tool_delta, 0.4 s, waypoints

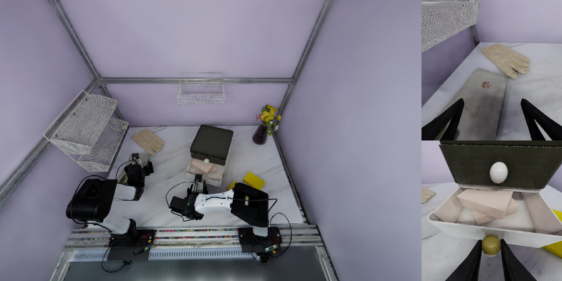R -43 785 351, 16 40 90, 99 -2 -16, 29. L -413 816 486, -32 37 87, 95 11 30, 95. Camera 891, 1 77 63, 100 -1 0

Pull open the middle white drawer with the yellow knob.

R465494448499487501490 L500500500
